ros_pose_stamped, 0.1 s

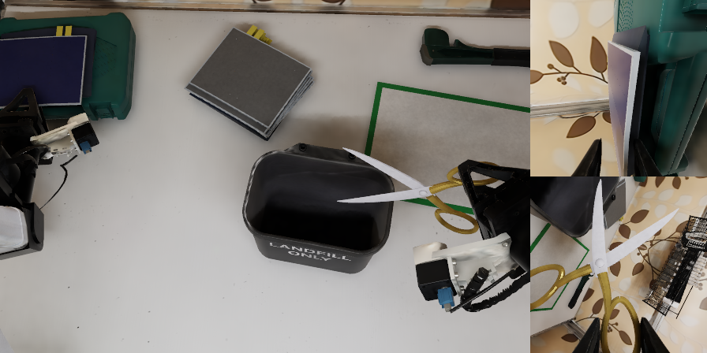R 259 -214 316, 79 36 -50, 34 41 84, 35. L 492 398 79, 98 7 -17, -17 0 -99, 29. Camera 14 -22 908, 39 4 -92, 2 -100 -4
right_pose: {position: {x: 0.2588, y: -0.2137, z: 0.3156}, orientation: {x: 0.378, y: 0.778, z: 0.389, w: 0.317}}
right_gripper: {position: 0.0352}
left_pose: {position: {x: 0.4925, y: 0.3977, z: 0.0788}, orientation: {x: -0.556, y: 0.524, z: -0.436, w: 0.475}}
left_gripper: {position: 0.0293}

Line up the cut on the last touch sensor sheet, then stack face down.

right_pose: {position: {x: 0.2587, y: -0.2137, z: 0.3154}, orientation: {x: 0.379, y: 0.778, z: 0.388, w: 0.317}}
right_gripper: {position: 0.0000}
left_pose: {position: {x: 0.4913, y: 0.3958, z: 0.0799}, orientation: {x: -0.553, y: 0.524, z: -0.443, w: 0.472}}
left_gripper: {position: 0.0303}
